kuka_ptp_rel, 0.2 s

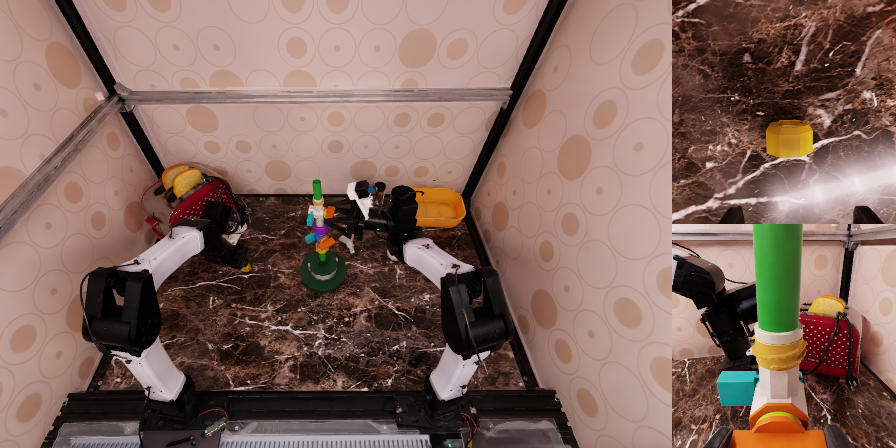R joints 19 99 66 30 -65 -1, 396 -49 289, 19 98 -1, 98 -19 -2, 46. L joints -9 101 75 -47 2 7, 384 240 93, 29 -9 -95, -27 -96 1, 54. Camera -131 -52 878, 64 -1 -77, -1 -100 1

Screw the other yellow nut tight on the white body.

R: GRIP(34.2)
L: PTP_REL {A1 -0.07, A2 1.74, A3 1.36, A4 -0.01, A5 -0.05, A6 -0.12}
L: GRIP(53.9)
